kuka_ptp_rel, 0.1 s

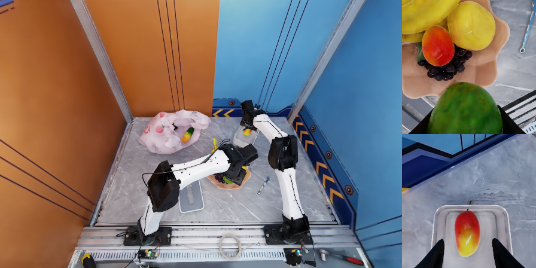R joints 13 143 130 -48 25 37, 595 -240 101, 54 -30 -78, -50 -86 -2, 59. L joints -62 113 103 -68 -6 -29, 216 -65 153, 20 -13 -97, -54 -84 0, 65. Camera -142 78 876, 65 -1 -76, -1 -100 0

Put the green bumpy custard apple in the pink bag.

R: GRIP(58.3)
L: PTP_REL {A1 0.06, A2 -0.03, A3 -0.05, A4 0.07, A5 -0.04, A6 0.06}
L: GRIP(58.9)
